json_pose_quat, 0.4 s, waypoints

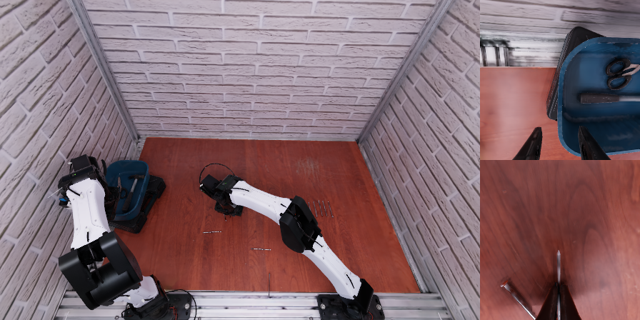R 338 81 14, 25 -10 -96, -26 -97 4, 2. L 249 483 166, 13 21 -97, 99 2 13, 36. Camera -106 74 887, 63 -2 -78, 0 -100 3
{"right": {"position": [0.338, 0.081, 0.014], "rotation": [0.037, 0.983, -0.125, 0.130], "gripper": 0.002}, "left": {"position": [0.249, 0.483, 0.166], "rotation": [0.028, -0.689, -0.714, -0.120], "gripper": 0.036}}

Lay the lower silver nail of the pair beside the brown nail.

{"right": {"position": [0.338, 0.081, 0.044], "rotation": [0.038, 0.983, -0.125, 0.128], "gripper": 0.000}}
